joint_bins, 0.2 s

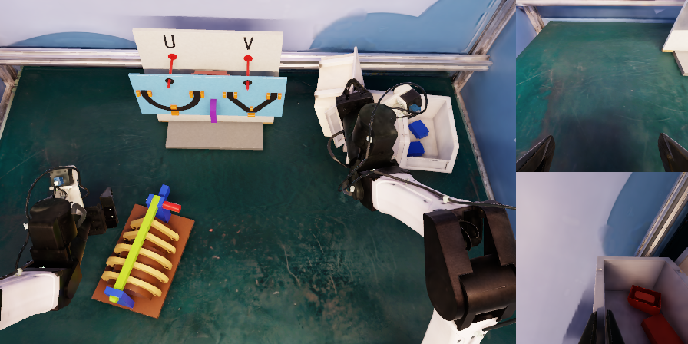R joints 12 112 65 43 14 69, 557 -229 197, 99 -4 -11, -11 -38 -92, 7. L joints 0 89 22 40 -6 -3, 376 319 65, 88 11 -47, 11 -99 -2, 97. Camera -2 -3 859, 48 -4 -88, -2 -100 3

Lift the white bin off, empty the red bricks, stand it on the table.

127 133 123 145 140 150 0 128 128 128 128 128 128 255
